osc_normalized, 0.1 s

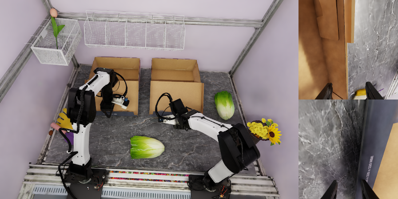R 322 -157 45, 45 -2 -90, 89 5 44, 37. L 329 239 67, -42 -1 -91, -91 -3 42, 50. Camera -118 4 908, 55 1 -83, 5 -100 2

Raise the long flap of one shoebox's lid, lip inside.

[0.020, 0.002, -0.035, 0.004, -0.004, 0.003, 0.21, 0.007, 0.001, 0.057, 0.006, -0.103, 0.045, -0.09]
